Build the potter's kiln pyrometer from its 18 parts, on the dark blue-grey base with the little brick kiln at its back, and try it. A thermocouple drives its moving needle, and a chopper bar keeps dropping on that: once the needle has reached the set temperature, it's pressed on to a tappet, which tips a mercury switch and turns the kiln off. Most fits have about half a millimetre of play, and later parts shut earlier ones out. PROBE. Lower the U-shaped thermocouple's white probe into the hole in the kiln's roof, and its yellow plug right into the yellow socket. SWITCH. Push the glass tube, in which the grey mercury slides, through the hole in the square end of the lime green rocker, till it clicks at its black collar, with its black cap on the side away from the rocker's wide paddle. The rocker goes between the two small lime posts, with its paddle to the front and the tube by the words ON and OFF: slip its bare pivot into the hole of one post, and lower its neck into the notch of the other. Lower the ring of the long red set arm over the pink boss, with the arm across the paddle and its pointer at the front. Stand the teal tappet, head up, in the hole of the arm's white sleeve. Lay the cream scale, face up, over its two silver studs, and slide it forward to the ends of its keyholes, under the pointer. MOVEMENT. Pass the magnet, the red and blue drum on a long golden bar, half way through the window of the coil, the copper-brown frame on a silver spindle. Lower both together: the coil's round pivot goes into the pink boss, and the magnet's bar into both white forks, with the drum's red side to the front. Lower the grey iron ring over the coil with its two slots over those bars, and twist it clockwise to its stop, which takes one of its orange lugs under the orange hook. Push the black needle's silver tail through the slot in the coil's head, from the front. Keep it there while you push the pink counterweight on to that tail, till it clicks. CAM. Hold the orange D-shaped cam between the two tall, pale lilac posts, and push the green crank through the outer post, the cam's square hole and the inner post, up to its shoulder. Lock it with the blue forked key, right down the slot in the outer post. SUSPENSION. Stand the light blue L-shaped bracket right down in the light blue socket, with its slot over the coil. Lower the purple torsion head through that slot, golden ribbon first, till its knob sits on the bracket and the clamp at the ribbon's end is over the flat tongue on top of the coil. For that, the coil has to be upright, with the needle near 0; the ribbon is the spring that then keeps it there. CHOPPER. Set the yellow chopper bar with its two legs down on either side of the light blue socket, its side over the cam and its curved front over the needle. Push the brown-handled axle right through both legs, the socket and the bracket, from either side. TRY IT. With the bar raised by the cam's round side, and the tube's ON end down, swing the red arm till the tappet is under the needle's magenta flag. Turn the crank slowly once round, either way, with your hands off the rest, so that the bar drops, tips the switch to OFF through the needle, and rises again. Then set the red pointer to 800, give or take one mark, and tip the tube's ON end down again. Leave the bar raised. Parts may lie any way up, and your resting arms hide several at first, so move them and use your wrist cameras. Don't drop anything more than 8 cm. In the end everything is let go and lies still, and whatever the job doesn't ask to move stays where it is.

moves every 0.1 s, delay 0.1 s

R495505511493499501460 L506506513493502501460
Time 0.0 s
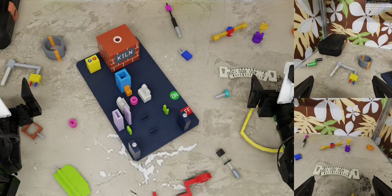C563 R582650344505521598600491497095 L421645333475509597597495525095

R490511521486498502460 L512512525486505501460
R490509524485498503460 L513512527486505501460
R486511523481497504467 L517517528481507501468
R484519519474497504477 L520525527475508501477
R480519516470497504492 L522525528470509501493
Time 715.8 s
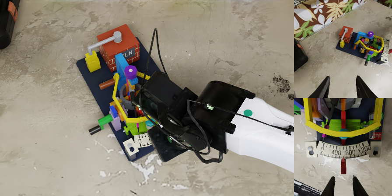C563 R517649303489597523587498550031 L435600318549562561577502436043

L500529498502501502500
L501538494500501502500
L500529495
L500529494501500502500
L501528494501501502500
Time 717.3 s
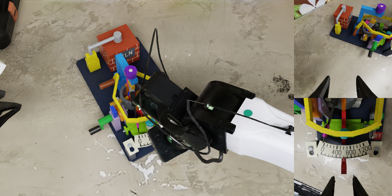C563 R517649303489597523587498550031 L436629316548567556577497437043

L502510491
L501507493
L501505494
L501503494
L501503494
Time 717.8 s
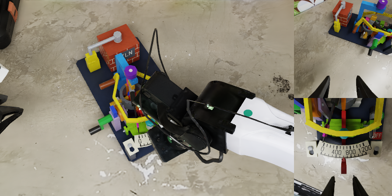C563 R517649303489597523587498550031 L436632315548568555577497437043

L501503494
L501503494
L501502495
L501501497
L501500498
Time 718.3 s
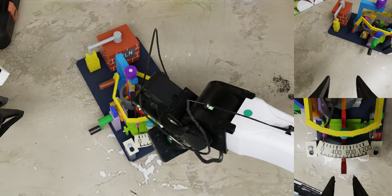C563 R517649303489597523587498550031 L436633313548568556577497437043

hold
hold
hold
hold
hold
R498505504
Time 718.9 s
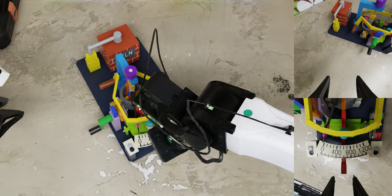C563 R517649303489597523587498550031 L436633313548568555577497436043

R497510507501499501500
R496513509
R496515508
R498517505
R500517502
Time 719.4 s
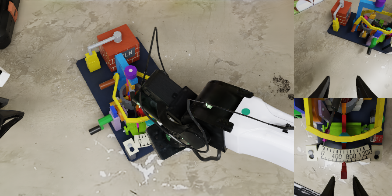C563 R516650304487596524587499550031 L436633313548568555577497436043

R501517501499498498500
R501518501498499498500
R501517501
R501514500
R500511499499500498500
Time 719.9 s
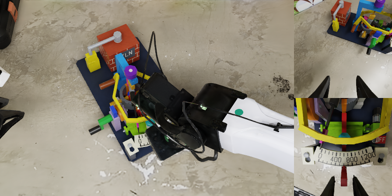C563 R516654305488597523587499550031 L436633313549568555577497436043

R500509499
R500509499
R501508500
R501508501
R501508501
R501507500
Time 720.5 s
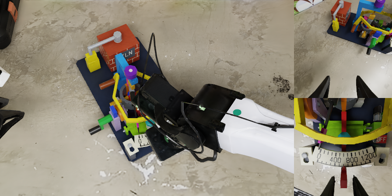C563 R516655305489597522587499550031 L436633313549568555577497436043

R501505500
R501502501
hold
hold
R501500500501500500468
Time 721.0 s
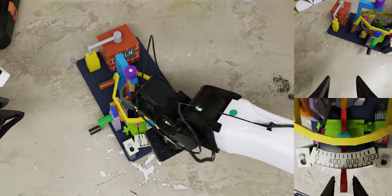C563 R516656305489597522587498550031 L436633313549568555577497436043

R501500500501500500468
R501500500500500500487
R501500500500500500491
R501500500500500500491
R500500499500500500491
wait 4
R496498498501507500507
R491495496501513500500
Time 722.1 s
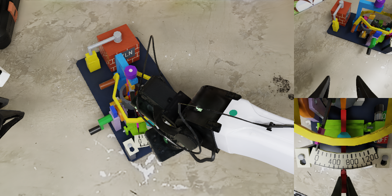C563 R516656305489597522587498550010 L436633313549568555577497436043

R487495495501516500500
R486495495501517500500
R485495496501517500500
R486495497500516500500
R486495498500516499500
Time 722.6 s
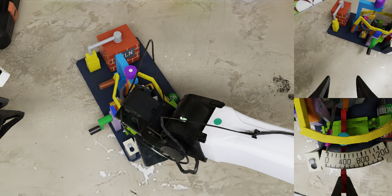C563 R511656302492597525593498537010 L436633313549568555577497436043

R486495498500516499500
R491495499501512499500
R492495500501509499500
R493495501501507499500
R492495501501506499500
